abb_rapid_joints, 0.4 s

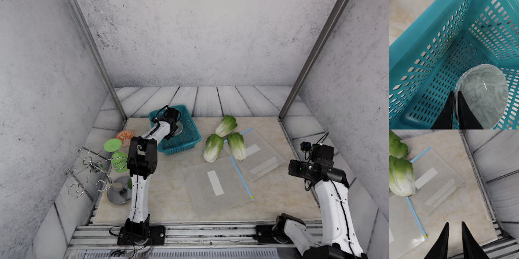R joints -21 53 52 -55 -4 -5, 231 -384 195, 55 -15 -82, -26 -97 0, 24. L joints -13 129 105 -38 -17 -66, 542 234 80, 50 20 -84, 76 -57 31, 6. Camera -134 73 878, 66 -1 -75, -1 -100 0
T_ROB_R: MoveAbsJ [-20.5,53.0,51.6,-55.2,-4.1,-5.1], vmax, fine, tool0;
T_ROB_R: g_MoveTo 23.8;
T_ROB_L: MoveAbsJ [-13.4,128.7,104.8,-38.3,-17.4,-65.9], vmax, fine, tool0;
T_ROB_L: g_MoveTo 5.5;

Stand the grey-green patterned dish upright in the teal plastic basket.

T_ROB_L: MoveAbsJ [-13.3,130.5,103.3,-36.2,-17.1,-66.0], vmax, fine, tool0;
T_ROB_L: g_MoveTo 0.0;
